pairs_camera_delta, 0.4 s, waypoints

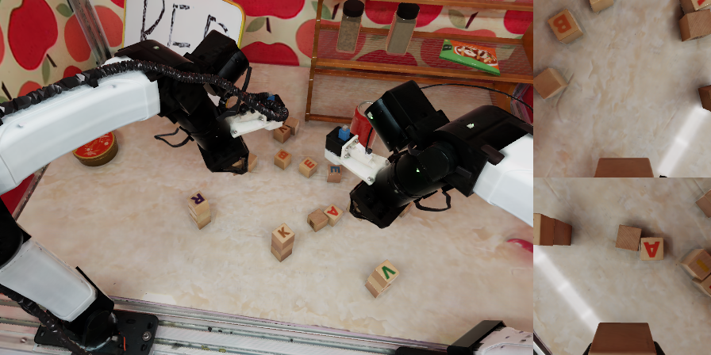R 154 45 604, -24 34 91, 70 -58 41, 30. L -52 -30 659, 32 42 85, 39 76 -52, 30. Camera 695, 0 -57 -82

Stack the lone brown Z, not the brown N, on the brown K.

R: position x=-92 y=+2 z=-23 rotation rx=+0.7 ry=+3.2 rz=+6.2 grip=-12 | L: position x=-83 y=+22 z=-40 rotation rx=-0.2 ry=-7.3 rz=-10.8 grip=-12
